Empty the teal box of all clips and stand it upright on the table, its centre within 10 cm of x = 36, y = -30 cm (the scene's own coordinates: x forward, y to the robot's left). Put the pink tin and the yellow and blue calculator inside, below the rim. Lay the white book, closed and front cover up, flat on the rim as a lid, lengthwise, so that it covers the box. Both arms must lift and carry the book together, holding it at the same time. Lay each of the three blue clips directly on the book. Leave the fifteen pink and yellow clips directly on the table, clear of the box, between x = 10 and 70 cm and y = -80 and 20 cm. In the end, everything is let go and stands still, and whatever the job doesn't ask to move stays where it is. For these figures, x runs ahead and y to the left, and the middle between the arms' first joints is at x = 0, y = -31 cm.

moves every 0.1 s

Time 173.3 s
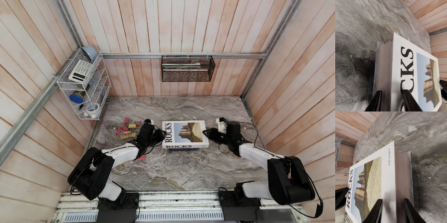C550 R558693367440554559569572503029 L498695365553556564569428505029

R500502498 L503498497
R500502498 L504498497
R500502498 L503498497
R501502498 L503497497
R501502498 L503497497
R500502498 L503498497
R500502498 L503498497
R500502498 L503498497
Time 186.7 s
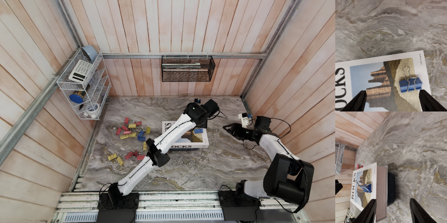C550 R587683367440554559568573503047 L540674371504585553599503488074

L501490490498503498500
L501489492499502497500
L500489494
L500490496
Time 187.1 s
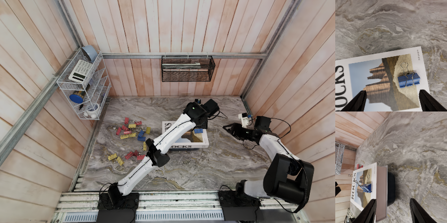C550 R587683367440554559568573503047 L540672369506586551599501486074

L499493498
L499497499
hold
hold
hold
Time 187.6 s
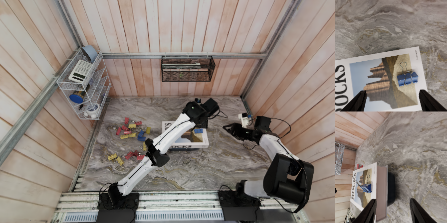C550 R587683367440554559568573503047 L540671369507586551599500486074

L493501503499496500460
L493501503499496500460
L494501502499497500472
L496501501499498500493
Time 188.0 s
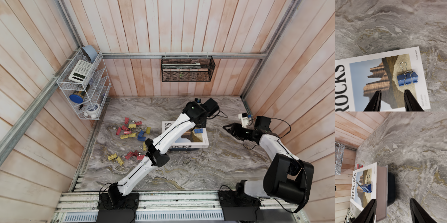C550 R587683367440554559568573503047 L540671369507586551599500486030

L496501500
L496501500
L496501500
L496501501
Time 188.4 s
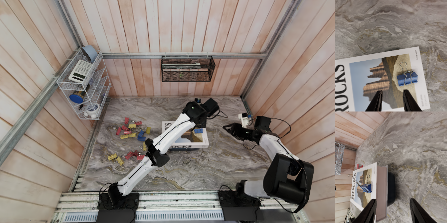C550 R587683367440554559568573503047 L540671369507586551599500487028

L496501500
L496501500
L496501500
L496501500
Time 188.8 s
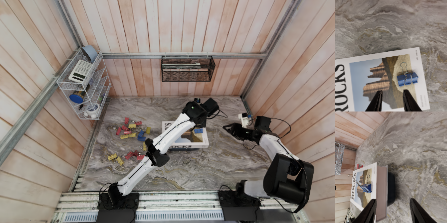C550 R587683367440554559568573503047 L540671369507586551599499488028

L497501499
L497501499
L498501498
L498501498
L498500498
L498500498
L498500498
L498500498
L498500498
L498500498
L498500498
L498500498
L498500498
L498500498
L498501498
L496501500499499501500
L489502506498495501500
L478504514496490500500
L464508524494484499500
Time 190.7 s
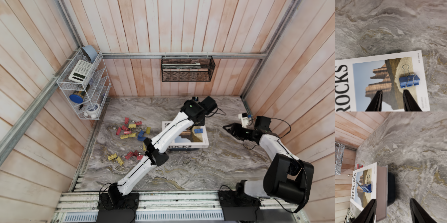C550 R587683367440554559568573503047 L537669372507585552600496493028

L451516531491478499500
L440527533487473500500
L431534529484470500500
L423539522481467500500
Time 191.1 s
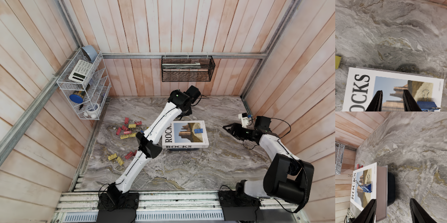C550 R587683367440554559568573503047 L518671386497589546597492522028

L416539514481464498500
L414536508484462496500
L421529511493461491500
L431530517500461489500
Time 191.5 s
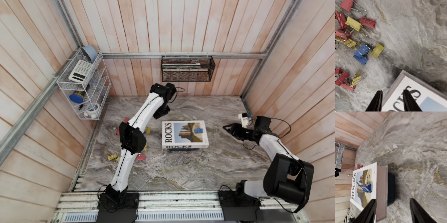C550 R587683367440554559568573503047 L485678384480596518580505559028

L437536513501461489500
L443539509502463489500
L449538504503465490500
L456536501505469492500
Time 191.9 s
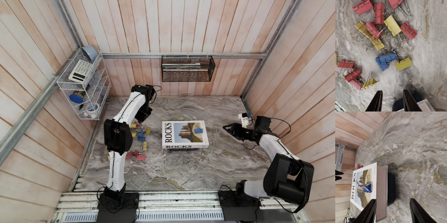C550 R587683367440554559568573503047 L462684380481598502552508585028

L466532502506473493500
L477530504507479494500
L488527509508486495500
L497524512508492497500
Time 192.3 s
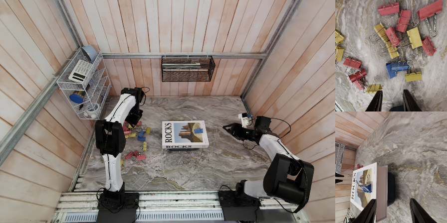C550 R587683367440554559568573503047 L453687376484599497533509594028

L502522515508496498500
L503521516508497498500
L503521515508498498500
L503521514507499498500
